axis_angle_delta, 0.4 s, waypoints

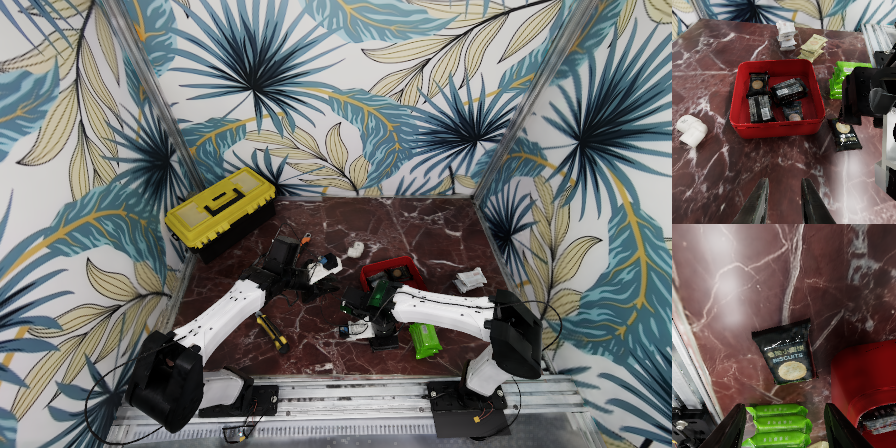R 143 -85 73, 3 -16 -99, 100 5 2, 55. L 251 53 174, 13 -83 -54, -99 -16 1, 22. Camera -109 70 895, 62 -3 -78, -2 -100 2

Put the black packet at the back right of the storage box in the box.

right position: 0.2 0.5 -5.5; rotation: -0.21 0.23 0.95 12.2; gripper: 5.6
left position: 0.0 0.0 0.0; rotation: 0.38 0.80 -0.46 0.1; gripper: 2.2
